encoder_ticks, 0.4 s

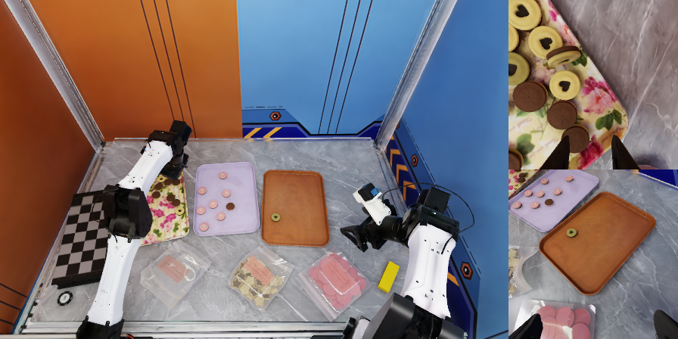R joints -32 71 58 -60 -47 -66, 271 -331 192, 57 51 -64, 66 -76 -1, 93. L joints -13 152 146 -71 -18 -79, 558 235 51, 29 25 -92, 90 -38 18, 36. Camera -128 -62 881, 64 0 -77, 0 -100 -1
1682,2858,2713,1361,1512,1299,93,1905,3776,3714,1245,1849,1148,36

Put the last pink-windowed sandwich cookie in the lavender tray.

1682,2858,2713,1361,1512,1299,93,1926,3783,3709,1200,1827,1116,37
